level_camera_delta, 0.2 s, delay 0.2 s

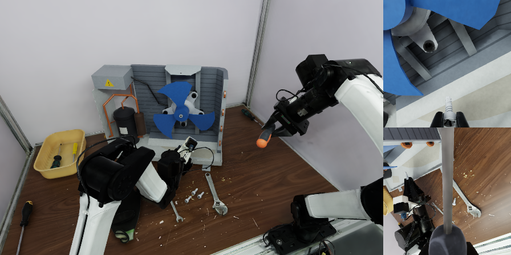R 232 380 500, -48 83 29, 69 56 -46, 24. L -46 564 615, 14 12 98, 83 53 -18, 12. Camera 657, 0 59 80, 100 0 0

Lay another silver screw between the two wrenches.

R500500500500500500476 L495489436481508484494
